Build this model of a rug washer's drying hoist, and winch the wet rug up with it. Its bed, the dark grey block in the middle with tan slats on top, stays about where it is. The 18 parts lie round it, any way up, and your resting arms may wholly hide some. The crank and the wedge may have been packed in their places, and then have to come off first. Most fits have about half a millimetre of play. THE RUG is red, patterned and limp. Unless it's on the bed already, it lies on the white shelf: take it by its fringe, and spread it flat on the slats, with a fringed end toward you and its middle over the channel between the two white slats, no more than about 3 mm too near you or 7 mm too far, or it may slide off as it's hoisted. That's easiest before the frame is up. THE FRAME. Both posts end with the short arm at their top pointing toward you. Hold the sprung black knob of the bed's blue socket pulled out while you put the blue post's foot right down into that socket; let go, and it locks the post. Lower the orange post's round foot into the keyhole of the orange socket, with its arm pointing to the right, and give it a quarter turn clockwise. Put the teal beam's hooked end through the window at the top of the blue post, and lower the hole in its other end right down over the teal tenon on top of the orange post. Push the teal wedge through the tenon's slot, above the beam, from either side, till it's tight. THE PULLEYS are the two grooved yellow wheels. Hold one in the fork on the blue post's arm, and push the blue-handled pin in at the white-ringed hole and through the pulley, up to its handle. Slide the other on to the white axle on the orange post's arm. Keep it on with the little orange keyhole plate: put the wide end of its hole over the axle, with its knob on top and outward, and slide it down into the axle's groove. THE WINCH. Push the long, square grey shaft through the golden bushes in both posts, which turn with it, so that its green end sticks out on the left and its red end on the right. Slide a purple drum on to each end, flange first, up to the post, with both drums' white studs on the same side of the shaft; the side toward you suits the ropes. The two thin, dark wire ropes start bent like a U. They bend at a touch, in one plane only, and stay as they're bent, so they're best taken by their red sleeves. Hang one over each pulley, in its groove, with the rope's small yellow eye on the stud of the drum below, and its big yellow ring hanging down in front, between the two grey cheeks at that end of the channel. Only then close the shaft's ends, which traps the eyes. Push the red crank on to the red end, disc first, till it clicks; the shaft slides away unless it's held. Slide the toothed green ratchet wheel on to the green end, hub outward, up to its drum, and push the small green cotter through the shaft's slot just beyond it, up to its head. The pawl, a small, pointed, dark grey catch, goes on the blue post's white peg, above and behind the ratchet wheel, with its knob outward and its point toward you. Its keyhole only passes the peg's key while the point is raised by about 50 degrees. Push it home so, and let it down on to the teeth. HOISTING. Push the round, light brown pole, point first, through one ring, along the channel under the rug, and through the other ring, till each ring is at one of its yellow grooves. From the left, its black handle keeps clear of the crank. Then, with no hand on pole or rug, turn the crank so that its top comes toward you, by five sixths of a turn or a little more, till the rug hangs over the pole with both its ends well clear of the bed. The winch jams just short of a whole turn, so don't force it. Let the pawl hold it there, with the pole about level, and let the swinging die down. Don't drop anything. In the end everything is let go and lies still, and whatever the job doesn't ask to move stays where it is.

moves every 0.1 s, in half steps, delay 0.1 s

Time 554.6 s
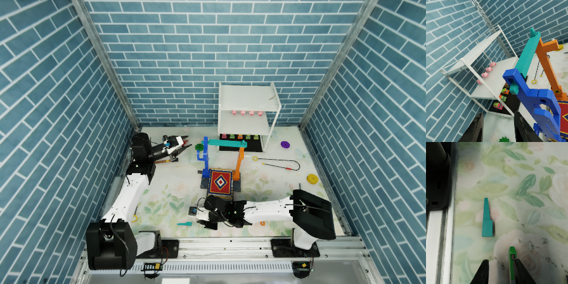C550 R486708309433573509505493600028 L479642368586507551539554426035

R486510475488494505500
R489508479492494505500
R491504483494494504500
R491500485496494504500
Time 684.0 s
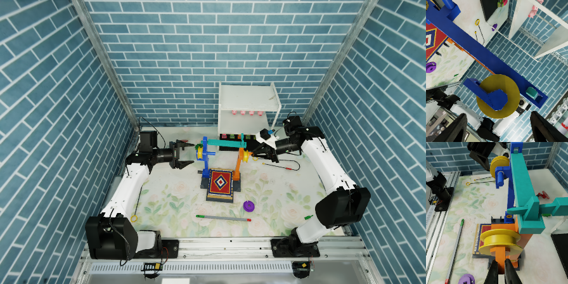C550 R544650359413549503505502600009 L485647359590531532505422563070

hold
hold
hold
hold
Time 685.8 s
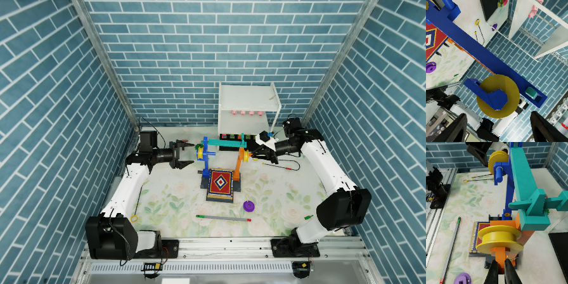C550 R544652359413550505505499600009 L485647359590531532505422563070

R500510500
R500510500
R500508500
R500510502
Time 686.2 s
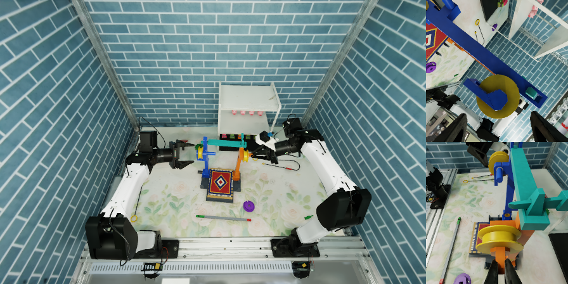C550 R544652359413549505505499600009 L485647359590531532505422563071

R502508502
R502508500
R502508502
R500508500
R502506500
R504504502
R502502502498500498514
R502502502498500498508
R502502502498500498506
R502494500
R500486498
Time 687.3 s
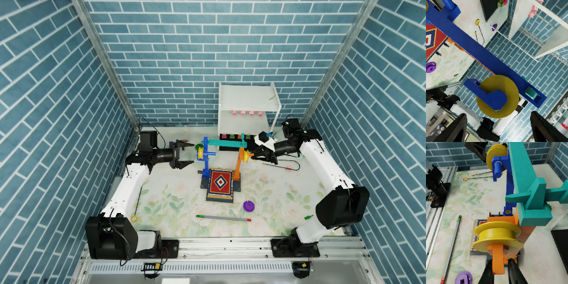C550 R544654360414551504506502600017 L485647359590531532505422563071

R500484498
R500484498506498504500
R520474497506498502500
R542462497
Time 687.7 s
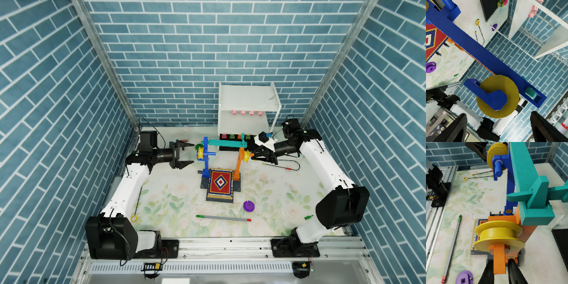C550 R545655359414552503505502600017 L485647359590531532505422563071

R541482479503500492500
R531512460499500482500
R510548437496498470500
R501560428497498462500
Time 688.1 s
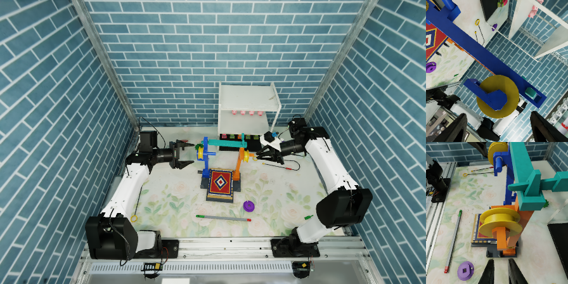C550 R550654357417556504506501600017 L485647359590531532505422563071

R498554436502498464500
R501556450503502462500
R503562458503506462500
R503560462502506464500
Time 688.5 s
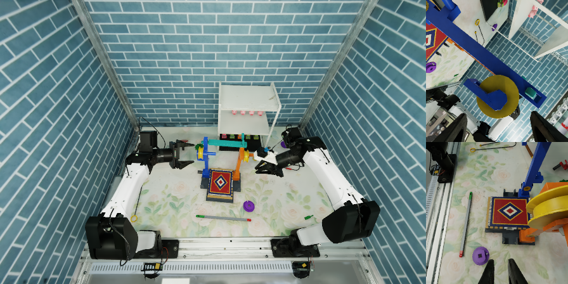C550 R549663344428570499501503600017 L485647359590531532505422563071

R503560462503508462508
R504562464505508462508
R504558466506508464505
R504560466506510464500
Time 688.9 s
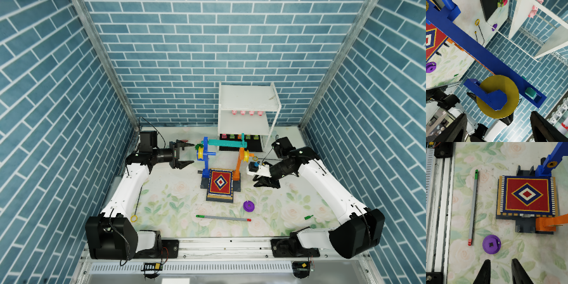C550 R548673335443582496500504600025 L485647359590531532505422563071

R504560468505510462500
R504556470506510466500
R504556470508512463500
R502558468508514463500
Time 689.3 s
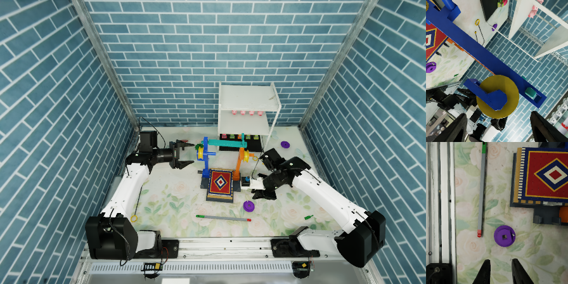C550 R548682326460591494498505600025 L485647359590531532505422563071

R502554470508512467500
R502556472508514467500
R500556476510514467500
R496554474510512469500
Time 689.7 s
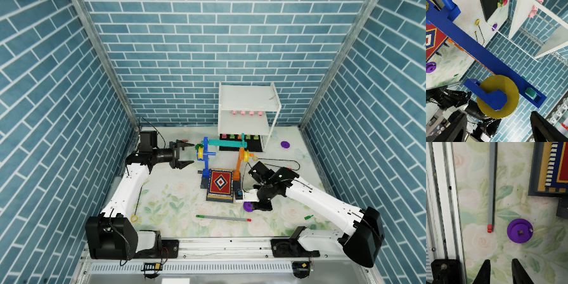C550 R547691317477597494498506600025 L485647359590531532505422563071

R499540492509514477500
R498536502509516481500
R496534506509514485500
R494536500507510485500
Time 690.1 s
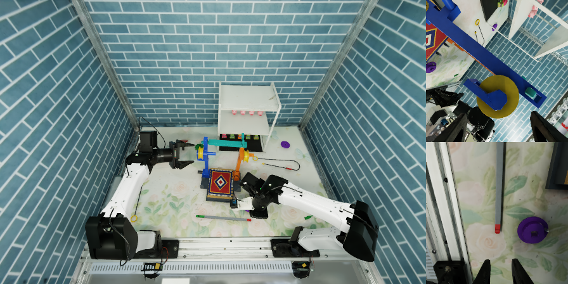C550 R547698313490599496501504600025 L485647359590531532505422563071

R494534500507508485500
R494528502507508489500
R494524504507508491500
R496522504507508491500
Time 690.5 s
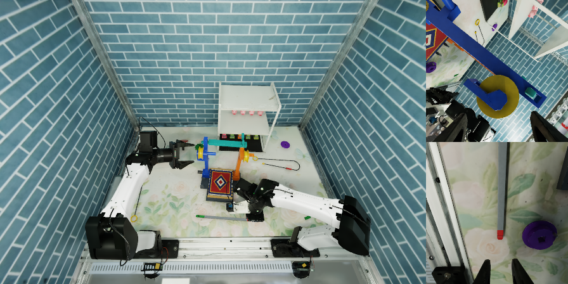C550 R546702311497600497502503600025 L485647359590531532505422563071

R496520504507506491500
R496520502505506492500
R498518502506506494500
R500514504506506496500
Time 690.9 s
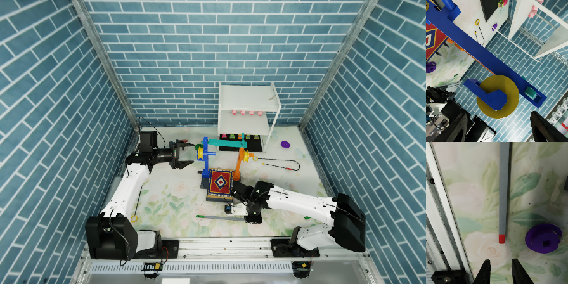C550 R545705311501600498504502600025 L485647359590531532505422563071

R500508506506504498500
R501506508506504500500
R500506506
R500506506
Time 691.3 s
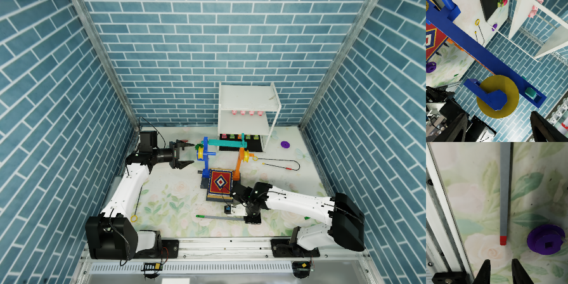C550 R545706310502600498505502600025 L485647359590531532505422563071

R500502504
R498500504
hold
hold
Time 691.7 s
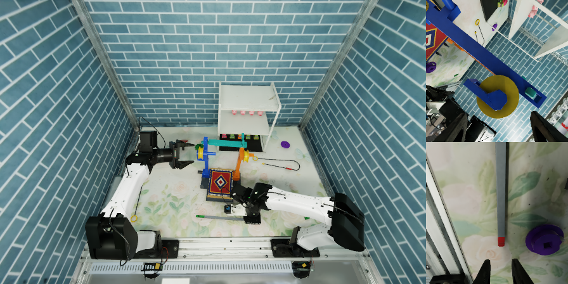C550 R545706311502600500506500600025 L485647359590531532505422563071

hold
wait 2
R500518500
R502534500
R500542500
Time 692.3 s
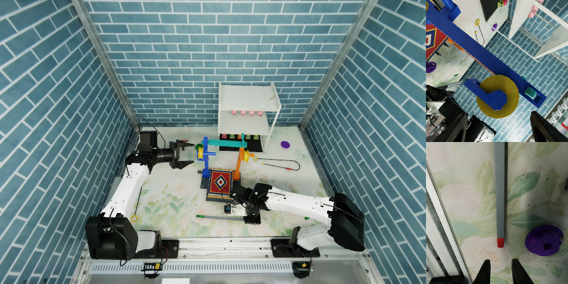C550 R546707311502600500506500600025 L485647359590531532505422563071

R496538502
R490530507
R490524507
R492522507
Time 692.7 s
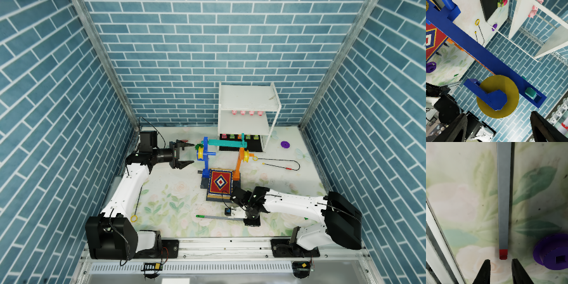C550 R546713310503600500506500600025 L485647359590531532505422563071

R494522504
R496522504
R498522502
R498518502
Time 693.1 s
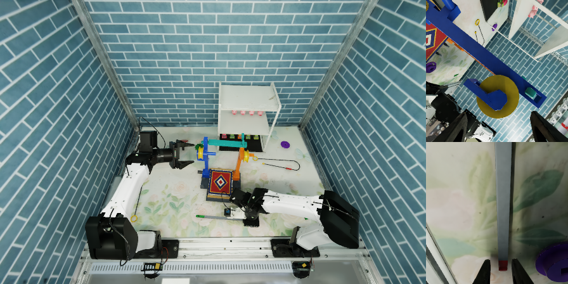C550 R546716311502600500506500600025 L485647359590531532505422563071

R498512504
R496506504
R498504502
hold
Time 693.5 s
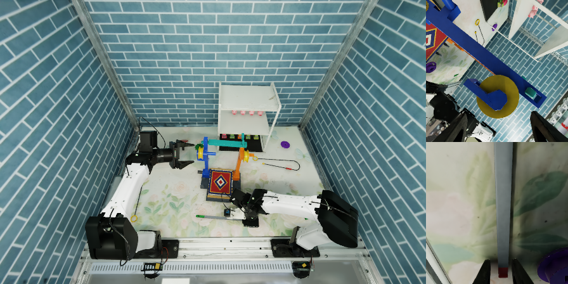C550 R546717311501600500506499600025 L485647359590531532505422563071

hold
hold
hold
hold
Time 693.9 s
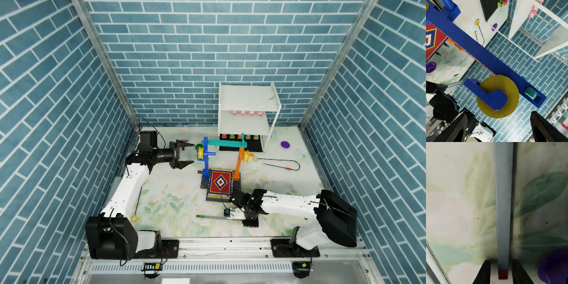C550 R546718311502600500506500600025 L485647359590531532505422563071

hold
R500500502500498500475
R500500500500498500475
R498500500500498500491
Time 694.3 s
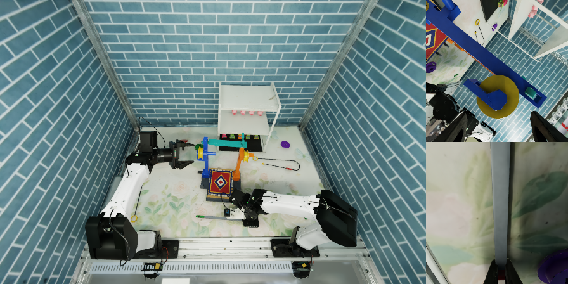C550 R546718311502600500506500600010 L485647359590531532505422563071

R500498500500500500491
R500498500500500500491
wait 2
R500484500
R500470500
R500446500
R498422502
R496432502
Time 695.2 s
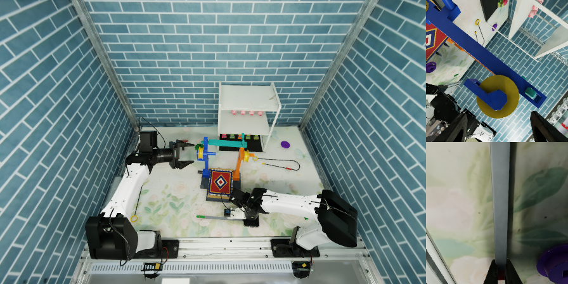C550 R546715311504600500506500600010 L485647359590531532505422563071

R498454502
R504480498
R504488498
R498488500
